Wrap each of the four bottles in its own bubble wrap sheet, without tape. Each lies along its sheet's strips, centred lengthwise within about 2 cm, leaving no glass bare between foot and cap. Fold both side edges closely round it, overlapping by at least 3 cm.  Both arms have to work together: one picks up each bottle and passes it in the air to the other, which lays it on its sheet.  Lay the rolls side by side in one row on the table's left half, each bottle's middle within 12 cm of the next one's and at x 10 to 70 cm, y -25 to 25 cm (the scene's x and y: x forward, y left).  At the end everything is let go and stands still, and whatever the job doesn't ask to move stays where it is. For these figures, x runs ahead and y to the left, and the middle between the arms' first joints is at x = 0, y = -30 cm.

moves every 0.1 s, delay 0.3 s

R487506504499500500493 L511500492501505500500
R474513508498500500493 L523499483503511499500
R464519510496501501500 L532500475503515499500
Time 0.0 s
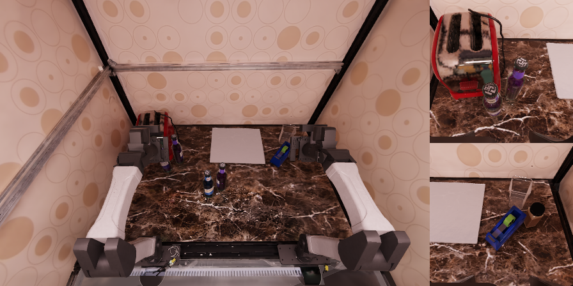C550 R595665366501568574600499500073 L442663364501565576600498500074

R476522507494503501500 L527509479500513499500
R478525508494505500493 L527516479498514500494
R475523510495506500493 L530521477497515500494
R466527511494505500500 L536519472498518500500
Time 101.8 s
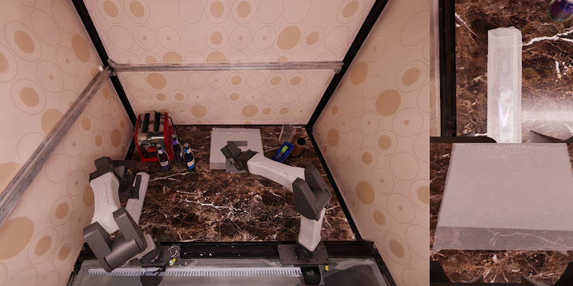C550 R528702371502579562600498499050 L407697328496595531600504501074

hold
hold
hold
hold
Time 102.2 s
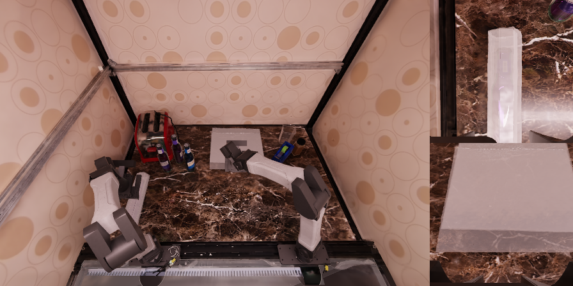C550 R527701371502578562600499498050 L407697328496595531600504501074

R500505508499500500500 L510489503504502499500
R501510515498500500500 L519478507508503499500
R503515520496500500500 L527469510511504498500
R505512514496500499500 L522476509509503497500
R506512516496499500505 L521473512510503496492
R504512516496498500505 L524470513511503495492
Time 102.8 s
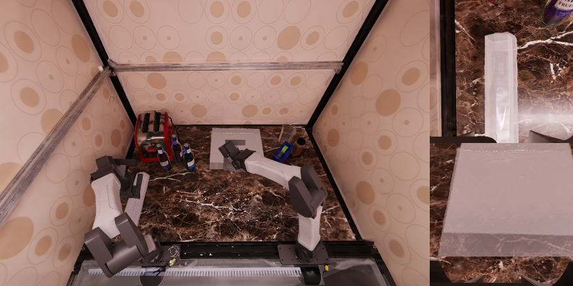C550 R526703374502578563600499497050 L410693329496594535600505499074

R504514519495498500500 L529463515514504495500
R505512513495498500500 L522470512511503496500
R505511508495497500500 L523470511510503495500
R504510505496497500500 L526470512510504495500
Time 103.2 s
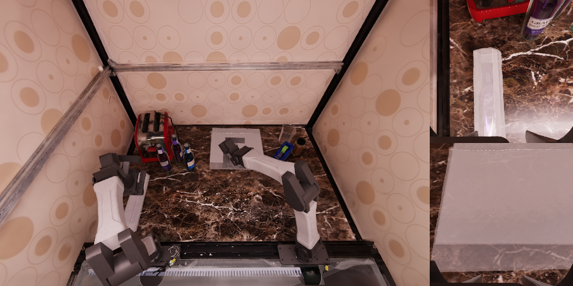C550 R526707380503579561600499495054 L417686332499590544600504495066

R503512506496497500500 L531464514513505495500
R504510504496497500500 L522471510510503496500
R504510503497498500500 L523473512510502495493
R503509502498498501500 L527475516510503495493
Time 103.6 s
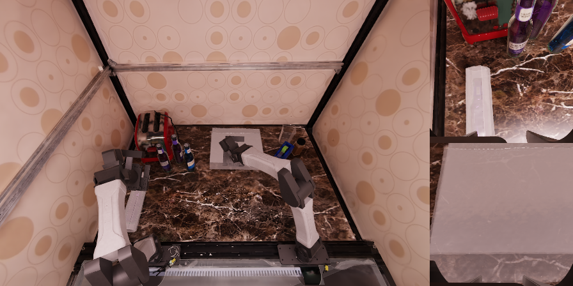C550 R527710383504580560600499495054 L425677335503584554600503491067

R503509501498498501500 L529473518511503495500
R505513499497498500500 L529474522512502496500
R506516497496498499500 L529478526511502496500
R508518496495498498500 L524484523509501497500
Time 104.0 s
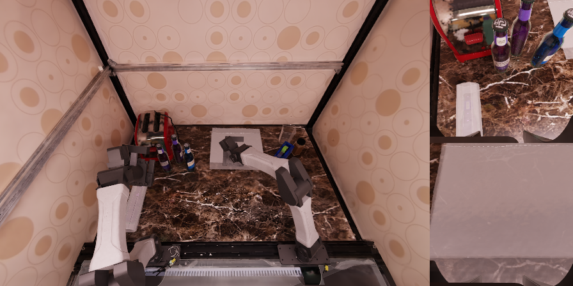C550 R526711385503580560600500496054 L433670339508577563599501486059

R509520495495498498500 L523489524507500497500
R508520495495498499500 L524493528507499497500
R509519495495498499500 L523498527505499497500
R511519492495498498500 L522503527503499498500
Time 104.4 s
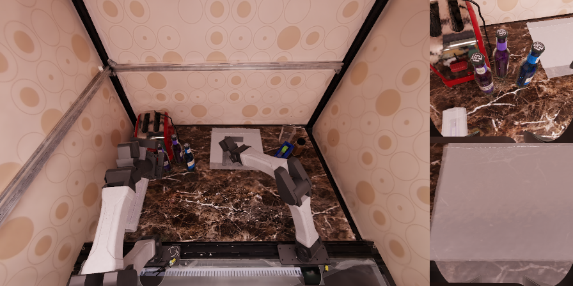C550 R525713386502580560600500496054 L443663347514567573598501480060

R511518491494498497500 L521507526502499498500
R511517491494498497500 L521509525502500499500
R511515492495498497500 L513511515
R511514492495498497500 L510514512498499500500
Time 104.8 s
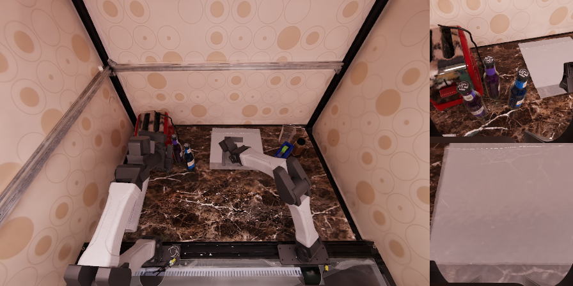C550 R525714387501579561600502496054 L452659357518557580597501477060

R509512493495498498500 L509514513498499500500
R505507496497499499500 L510514513498499500500
R503505497 L509516511497500500500
R502504497 L507515509
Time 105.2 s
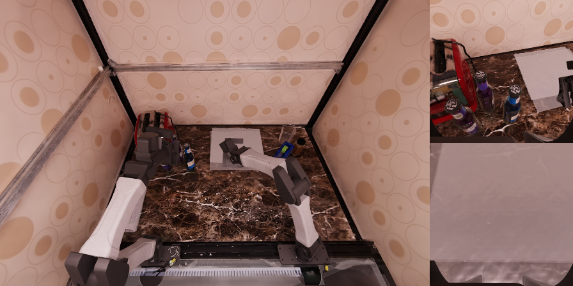C550 R526716385502581559600500497054 L458657363520552583597501476060

R502504497 L506515508497500500500
R502504497 L506515508497500500500
R502504497 L506515508
R502503497 L506517508496500501500
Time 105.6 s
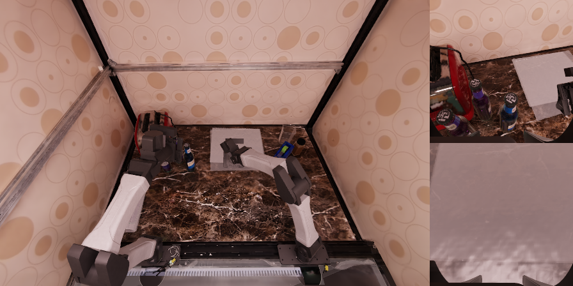C550 R527717385502581558600500497054 L461657366521550584597501476060

R502503497 L505516506496500501500
R502503497 L502515504497500501500
R502503498 L501514503496499501500
R502503498 L500515502496499501500
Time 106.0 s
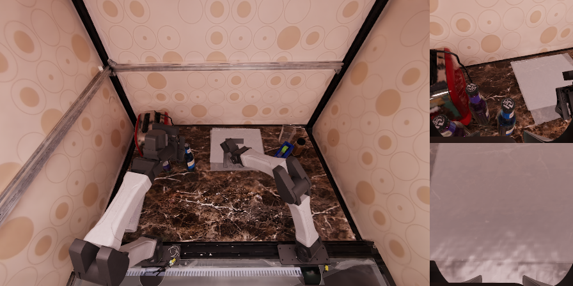C550 R527717385502581558600500498054 L463658368522548585597500475060

R502503498 L500515501495500501500
R502503498 L500516501495500501500
R502503498 L500514501496500501500
R502503498 L500510500497500501500
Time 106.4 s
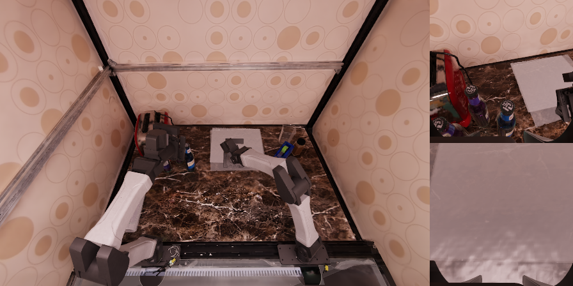C550 R527717385502581558600500498054 L463657369521547585597501475060

R502503498 L500505500
R502503498
R502503498
R502503498
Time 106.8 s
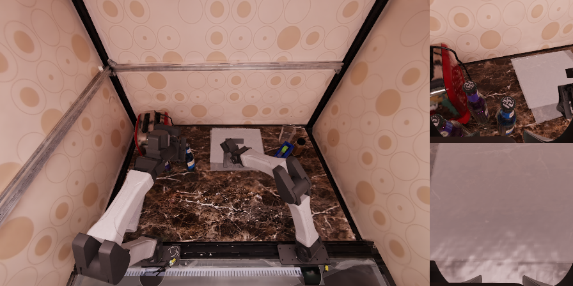C550 R527717385502581558600500498054 L463661369521550584597501475060

R502503498
R502503498
R500503491 L505512508
R499503484498499500500 L510523516
R497504478497499500500 L514531522
R495503476 L513533522
R491503474497499500500 L510523520
R489503472497498501500 L507515518
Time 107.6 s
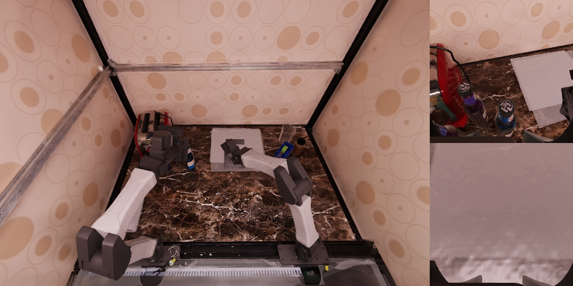C550 R528717384502582558600499498054 L465665372521550584597501475060

R487503470497498501500 L505509517501499499492
R487503468497498501500 L504506518501499499492
R485502461496498501500 L503501513502499499481
R484502455495498501500 L502495509502500499484
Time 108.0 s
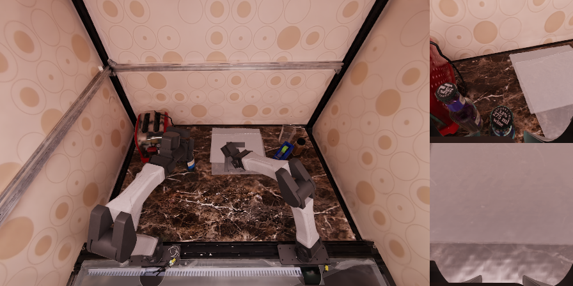C550 R529717378503582557600498498054 L469675379521552583597501475057

R482501450494498502500 L502488506504500498475
R482501449494499502500 L502488506504500498487
R483500449493500502500 L502488506504500498471
R483500449494500502500 L502488506504500498472
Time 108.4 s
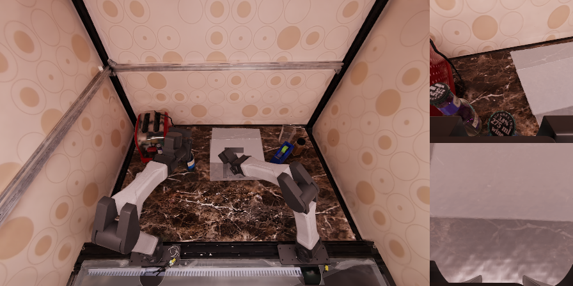C550 R526717368503584555600498499054 L469679381520554582597501475030

R483500449494500503500 L502488505503500498473
R483500448494500503500 L502489505503500499473
R486499461495500503500 L501489505503500499490
R486499461495500503500 L501476505503500499490
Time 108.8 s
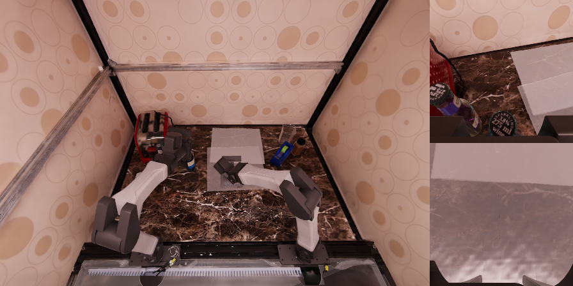C550 R523717354503587549600497500054 L469679381520554582597501476028

R486500458495500503500 L501462504503500499490
R486500460495500503500 L501460505504500499490
R485500457495500503500 L501450505507500498490
R485500455494500503500 L501445504507501498490
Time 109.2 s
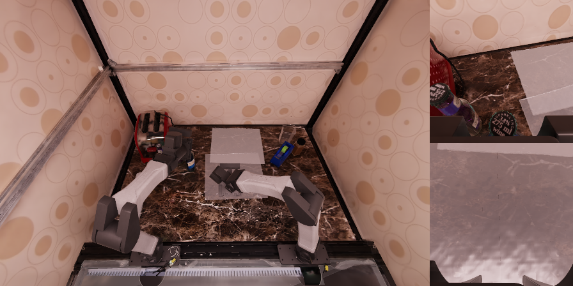C550 R521718342503589546600497499054 L469678381520555581597501476027

R486500459495500503500 L501452502506501499490
R485501457494500503500 L502452494507502498490
R486501453493500503500 L502454485507504498490
R487501458494500503500 L502459482506504498490
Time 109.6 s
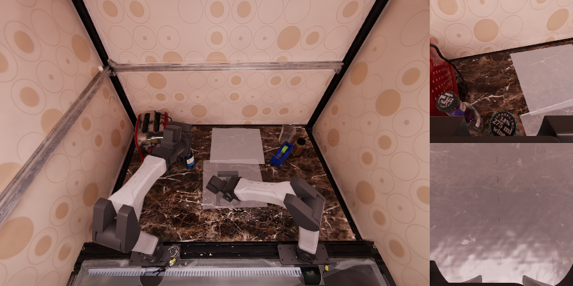C550 R518718331503590543600497499054 L469670381519557580597501476027

R486501456493499503500 L504449476509506498490
R486501455493500503500 L505440472511507498490
R487502457493500503500 L506435465512509497490
R487502462494500503500 L505434464512509497490
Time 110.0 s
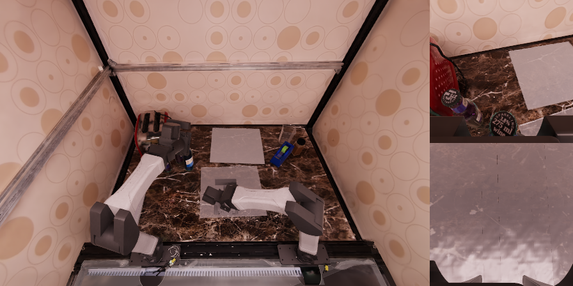C550 R516718321504591541600496499054 L469668377520560577597500475027

R488502467494500503500 L505437464511509497490
R489502469494500503500 L505442464510509498490
R490502474495499503500 L504453474510508498490
R490492479496499506500 L503455473510508498490
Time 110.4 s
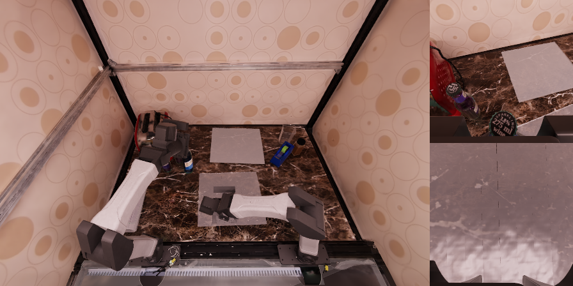C550 R514718312504592539600497499054 L470657367525559577595499470027

R489482484497499509500 L503454468509508499490
R489478486497499510500 L502459473508507499490
R487475489498499510500 L503462483510506498490
R484472494500499511500 L501469492510504498490
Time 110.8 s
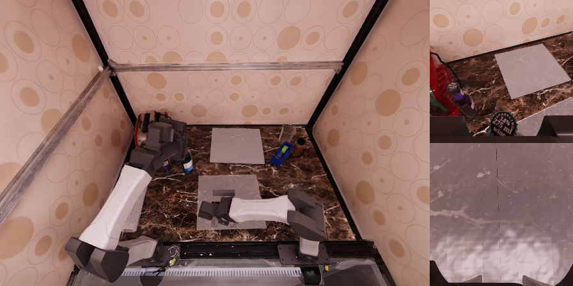C550 R513718308503593538600497499054 L471650359530558576593499464027

R482470497502500512500 L500476493508503499490
R482469498503500513500 L500478493507503499490
R482469499504500512500 L500478493507503499490
R483471499504500512500 L500479494507502499490
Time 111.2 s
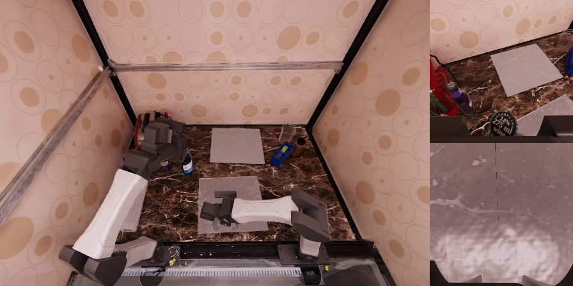C550 R514717305502594533600498499054 L471645355533557576592499461027

R483474499503500511500 L500484495505502499490
R484475500503500510500 L500492497
R484477500503500510500
R484477500503500510500 L500504501
